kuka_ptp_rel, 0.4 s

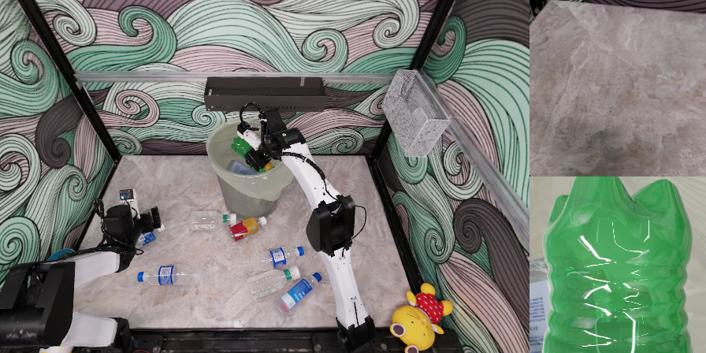R joints 23 136 141 -57 -11 -25, 535 -42 217, 50 42 -75, 75 -65 14, 60. L joints 3 82 26 28 -7 -3, 384 335 112, 88 15 -46, 16 -99 -1, 94. Camera -128 -64 881, 65 -1 -76, -1 -100 1

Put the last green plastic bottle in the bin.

R: PTP_REL {A1 -0.04, A2 -0.13, A3 -0.31, A4 0.19, A5 -0.01, A6 -0.02}
R: GRIP(19.5)
L: GRIP(94.2)
